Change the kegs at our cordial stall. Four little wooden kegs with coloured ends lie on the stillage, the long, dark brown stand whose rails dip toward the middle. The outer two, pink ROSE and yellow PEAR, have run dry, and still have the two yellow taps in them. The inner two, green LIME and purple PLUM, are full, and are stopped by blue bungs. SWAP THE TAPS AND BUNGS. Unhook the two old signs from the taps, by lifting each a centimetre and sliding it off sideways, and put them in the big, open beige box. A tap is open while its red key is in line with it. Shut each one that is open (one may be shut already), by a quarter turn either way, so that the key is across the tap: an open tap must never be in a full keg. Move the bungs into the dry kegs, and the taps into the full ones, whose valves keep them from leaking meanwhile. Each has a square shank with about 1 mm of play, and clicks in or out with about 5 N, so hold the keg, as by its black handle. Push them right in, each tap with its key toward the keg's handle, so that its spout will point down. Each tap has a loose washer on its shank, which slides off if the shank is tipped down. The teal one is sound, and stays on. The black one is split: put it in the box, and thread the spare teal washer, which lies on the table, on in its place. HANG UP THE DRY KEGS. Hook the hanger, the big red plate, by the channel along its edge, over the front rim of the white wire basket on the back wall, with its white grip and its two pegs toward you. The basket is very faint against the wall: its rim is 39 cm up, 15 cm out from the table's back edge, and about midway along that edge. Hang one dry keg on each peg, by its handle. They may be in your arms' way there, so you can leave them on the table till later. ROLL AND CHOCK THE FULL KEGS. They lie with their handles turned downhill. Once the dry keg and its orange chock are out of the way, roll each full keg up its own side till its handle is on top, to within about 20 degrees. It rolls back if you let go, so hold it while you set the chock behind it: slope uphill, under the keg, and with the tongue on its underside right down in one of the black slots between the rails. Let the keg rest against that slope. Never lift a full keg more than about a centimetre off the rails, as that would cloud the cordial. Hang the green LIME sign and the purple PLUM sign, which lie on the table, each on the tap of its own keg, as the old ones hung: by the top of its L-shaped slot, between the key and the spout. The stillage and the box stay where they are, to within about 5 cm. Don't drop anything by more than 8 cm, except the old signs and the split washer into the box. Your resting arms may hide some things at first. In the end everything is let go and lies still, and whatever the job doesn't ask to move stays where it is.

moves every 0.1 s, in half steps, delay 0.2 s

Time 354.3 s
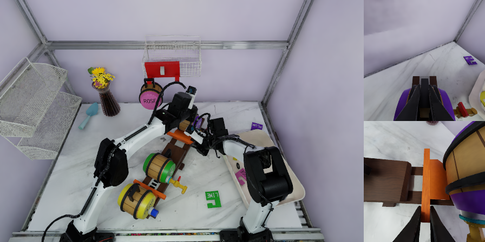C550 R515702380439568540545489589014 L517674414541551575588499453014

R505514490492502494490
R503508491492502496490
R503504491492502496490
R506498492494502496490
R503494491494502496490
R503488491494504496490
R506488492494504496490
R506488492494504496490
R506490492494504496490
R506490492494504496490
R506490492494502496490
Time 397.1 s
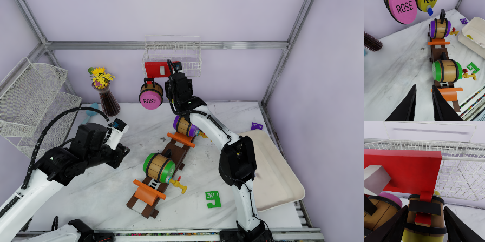C550 R498644425491528596599497510064 L452656346535572560587499450029

R496472476508500504500
R499468446506500504500
R507472418503498501474
R507458399503496503474
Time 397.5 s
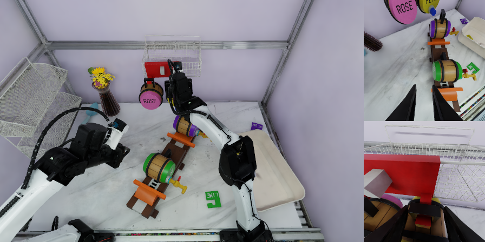C550 R499643425491527596599497510064 L452656346535572560587499450029

R504452423506498504486
R501468426501492502500
R497494425493486498500
R493516408485480492500
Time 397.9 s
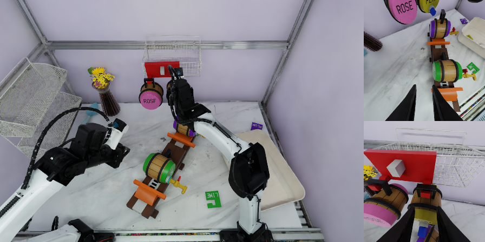C550 R499640413489527596599497513038 L452656346535572560587499450029

R488506426488482496500
R487498420485478494500
R487500414480476492500
R487508403477472487500
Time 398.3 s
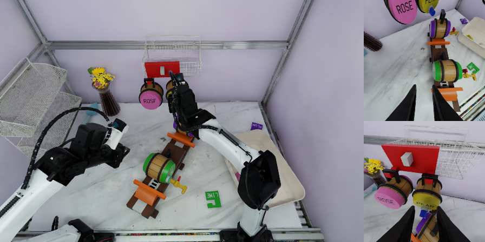C550 R499641403483531593598496519038 L452656346535572560587499450029

R484504394474470485500
R485504389472468484500
R487506391472468484500
R487500391472468484500
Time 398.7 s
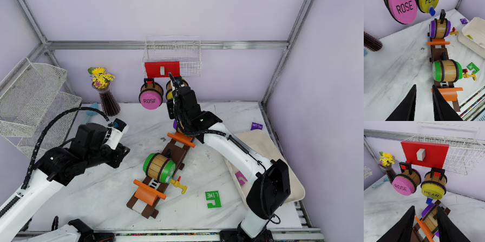C550 R497639391474540588595495530038 L452656346535572560587499450029

R489490388474466485500
R491486389476468485500
R494494386474466485500
R496502384474466483500
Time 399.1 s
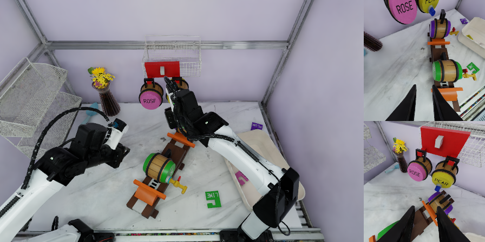C550 R494639377465552578589494545038 L452656346535572560587499450029

R497508387474468483500
R497520387474468483500
R499528389474468485500
R499536387474468485500
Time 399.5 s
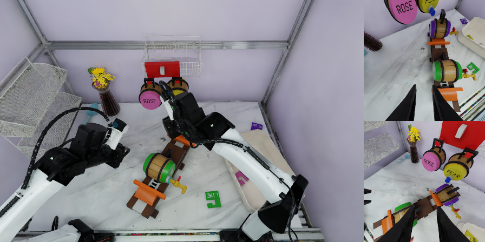C550 R491639361457564564580495559038 L452656346535572560587499450029

R504528415481476487500
R503544419481478487500 L513498508492500502505
R504560423481478487500 L527498518485500505505
R502572411479474486500 L537494528481500506500
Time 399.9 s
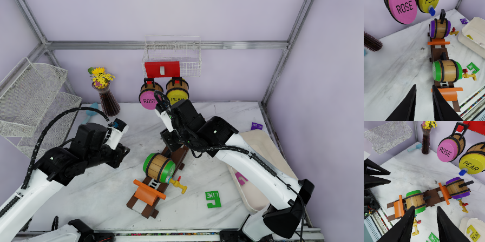C550 R490641350453570554573497568038 L452656346535572560587499450031

R503552425484478490500 L531492517485502505500
R503550432485480492500 L526496508483500506500
R504556434485480492500 L525488505483500506500
R500570429485478492500 L533486510481500506500
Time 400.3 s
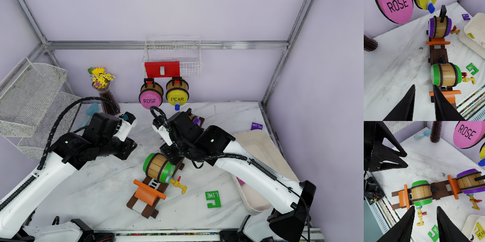C550 R490651341452577543567499575038 L457657352533578554586498450034

R498552442488482496500 L523496505483500506500
R496552449491484497500 L521504501482500508500
R495554451492484501500 L521502499482500508500
R496570444491482499500 L531496505482500508500
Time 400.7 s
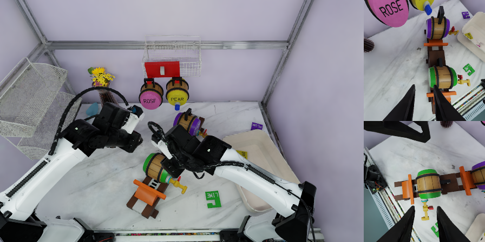C550 R490661333454582533561502579038 L462655355531582549586497449034

R497554453491484499500 L521502501484498508500
R494550456494486500500 L520508498482498508500
R493554458494486502500 L520510498480498511500
R495572451491484499500 L528508503480498511500
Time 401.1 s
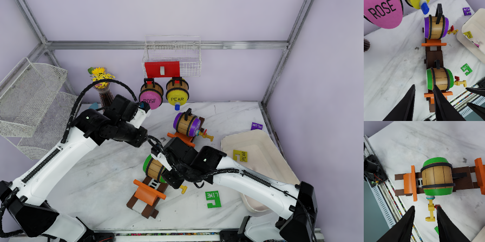C550 R489672327454585527556504583038 L467654358529585543586496449034

R497556459492488501500 L520510498484500509500
R494554462492488502500 L520522496481498513500
R491560461492488502500 L523526494479498513500
R496576455492486501500 L535530503479498513500
